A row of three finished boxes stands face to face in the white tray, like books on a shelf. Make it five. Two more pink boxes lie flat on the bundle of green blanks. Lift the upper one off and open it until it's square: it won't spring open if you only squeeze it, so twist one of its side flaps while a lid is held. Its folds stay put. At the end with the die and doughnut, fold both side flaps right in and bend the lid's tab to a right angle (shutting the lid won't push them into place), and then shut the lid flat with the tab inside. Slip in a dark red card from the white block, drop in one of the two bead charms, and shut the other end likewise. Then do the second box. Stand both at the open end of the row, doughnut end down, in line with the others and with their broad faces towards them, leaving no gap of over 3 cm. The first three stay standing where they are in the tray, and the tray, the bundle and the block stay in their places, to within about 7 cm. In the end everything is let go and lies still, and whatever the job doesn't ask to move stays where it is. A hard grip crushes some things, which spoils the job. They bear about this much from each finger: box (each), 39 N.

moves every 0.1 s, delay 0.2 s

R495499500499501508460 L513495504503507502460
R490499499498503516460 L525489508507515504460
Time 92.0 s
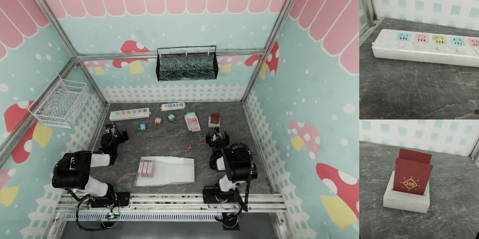C553 R557707380516522596597479488093 L393708385484534593598495519093

R486496499498504523460 L536484512510521505460
R487494501498506527472 L544480514512525507479
R489495502498508528481 L548477515514527507488
R489497502497509529494 L548472516515528508500
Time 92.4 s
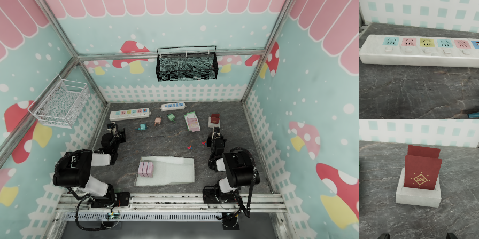C553 R553708378513527596599492489039 L398707386493530595600497508040

R488497501496509529500 L548469517517528508500
R489496501496509530500 L549464519518528507500
R489494502497509530500 L550464518519529507500
R488495501497509530500 L551465516518529507500
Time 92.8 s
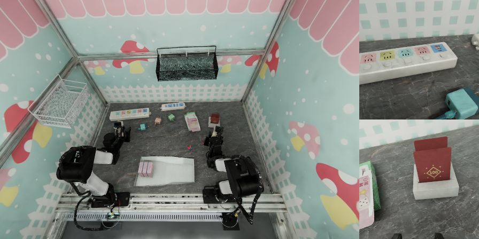C553 R548707378510533594597517484026 L410704389515523596599502484034

R487495501497509529500 L551467514518529508500
R486493501497509529500 L551468513518529508500
R487490502498509529500 L550469512517529507500
R487490502498509530500 L550471510517529507500
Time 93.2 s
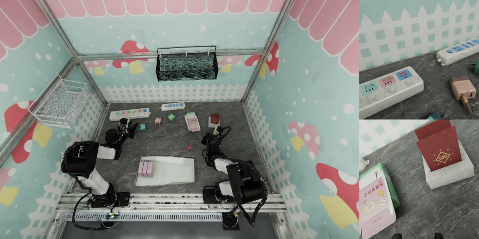C553 R543708378506540592588542476026 L423697394539512591591510460034

R486490502498508530500 L550472509517529507500
R484490502498507530500 L550475507516529508500
R482488502499506530500 L549477507516528508500
R481487502499506530500 L548479506515528508500
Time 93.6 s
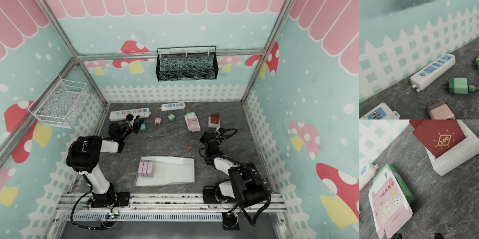C553 R539707377501545589568565467026 L438689400563503577575523438034

R481487503499506530500 L548483505513528508500
R480486503499506531500 L547487505511528508500
R481486503499506529500 L544489504510527507500
R483486503500505526500 L539493502508524507500
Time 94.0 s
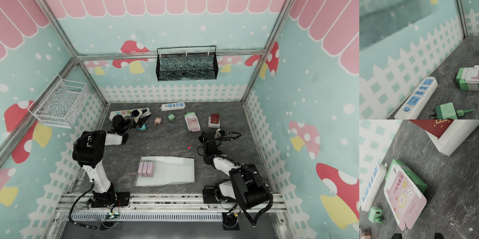C553 R535707377495547588549578461026 L449682403579497561558536427034

R485486504500504523500 L533497500506521506500
R489485504501503516500 L524501498503515505500
R490485505502502514500 L520502498503512504500
R490485505502502512500 L518502499502511504500
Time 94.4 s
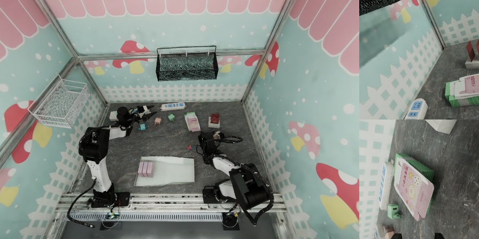C553 R531707376489548587526586456026 L460678405591496541538547421034

R491485505502501511500 L518501501502510503500
R491485505503501510500 L517500501502509503500
R492484505503501509500 L516501500502508503500
R492484505503501508500 L515502500501508503500
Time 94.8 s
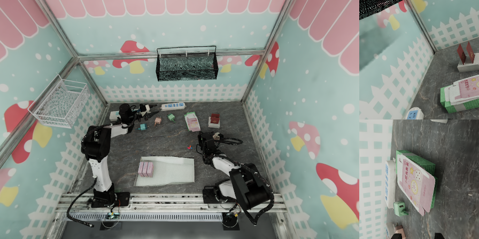C553 R530707376487548587518587455026 L463677406594497535532550419034

R492484506503501508500 L514502501501508502500
R492484506503501508500 L513502501501508502500
R493484506504500506500 L511504500500506502500
R494485506504500504500 L509504499500504502500
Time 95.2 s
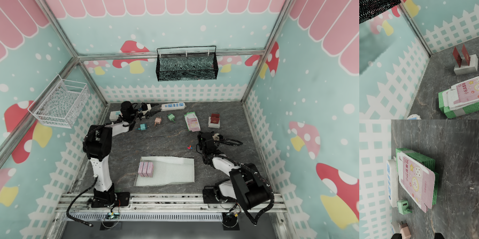C553 R529707376485548587511588453026 L466676406596498529525553419034

R495485506504500503500 L507504499499503501500
R495485506504500502500 L507503499
R495485506504499502500 L506503500
R497486505504500502500 L506503500
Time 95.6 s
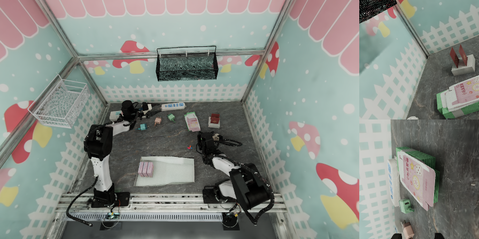C553 R528706376485548587509588453026 L467676406596498527524553419034

R498490504503500501500 L505503500
R499494502 L503502500
R499496501
R500497501
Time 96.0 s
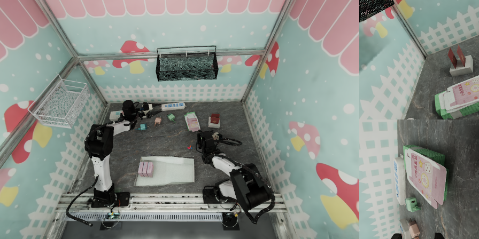C553 R527703377484545588508589456026 L468677406597499525522553418034

hold
hold
hold
hold
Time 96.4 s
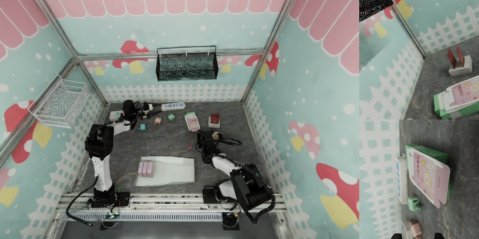C553 R527703377483545588508590456026 L468677406597499525522553418034

hold
R499512509496500499500
R497525517492500499500
R496531520490500498500
R497534518490500499500
R498528515492501500500
R498524514493501500500
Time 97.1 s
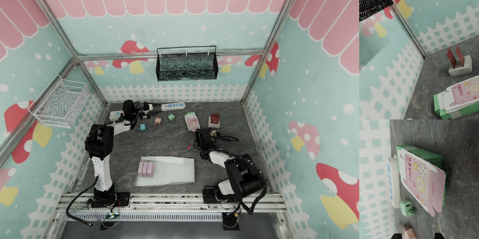C553 R525708382484550585510586451026 L468677406597499525522553418034

R499522512493501500500
R500519510495501501500
R501518508496501501500
R502517506496500500500
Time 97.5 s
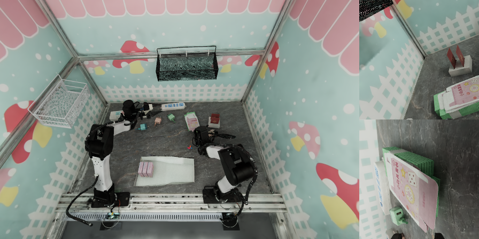C553 R524714388485555582510584446026 L468677406597499525522553418034

R502515504496500500500
R502513505497500500500
R501514505
R501516505497500500500
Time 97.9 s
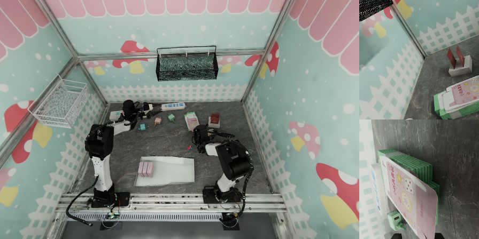C553 R524716390485555582509583445026 L468677406597499525522553418034

R502514503497500500500
R503512501497500500500
R503511499497500500500
R503511499497500500500
